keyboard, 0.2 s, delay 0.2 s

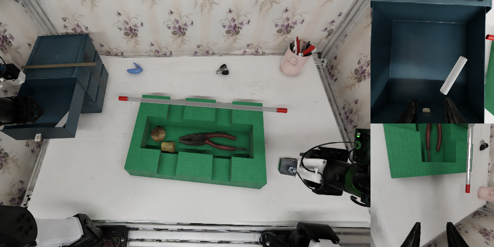R 276 544 172, -19 84 51, 14 -49 86, 32. L -445 506 312, -3 89 46, 100 0 7, 32. Camera 748, -4 88 47, 100 4 0

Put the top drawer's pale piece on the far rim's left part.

L> d10 f2 w7 k2 e6 l2 x1
